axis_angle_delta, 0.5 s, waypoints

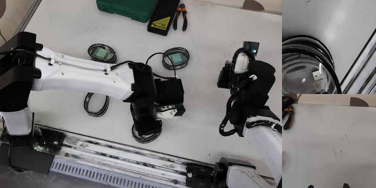R 340 -280 126, 91 6 -42, 7 -100 0, 28. L 94 -56 49, -20 -12 -97, -86 -46 23, 0. Camera -85 -81 698, 42 10 -90, 22 -98 0

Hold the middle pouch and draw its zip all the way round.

right position: 0.0 0.0 0.0; rotation: 0.81 0.41 -0.42 0.4; gripper: 2.8
left position: 1.1 0.9 4.3; rotation: -0.36 -0.93 0.09 2.5; gripper: 4.0
